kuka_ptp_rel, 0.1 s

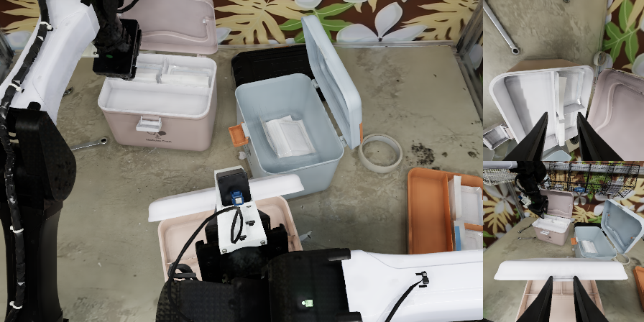R joints 89 88 78 -54 65 61, 155 20 276, 91 17 -39, 19 -98 2, 31. L joints -11 131 134 -71 -1 -94, 515 210 174, 35 -4 -93, 93 -12 36, 42. Camera -98 16 789, 54 -2 -84, -3 -100 0

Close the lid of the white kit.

R: PTP_REL {A1 1.85, A2 0.87, A3 -1.19, A4 -1.81, A5 1.43, A6 4.33}
R: GRIP(28.0)
L: GRIP(42.3)
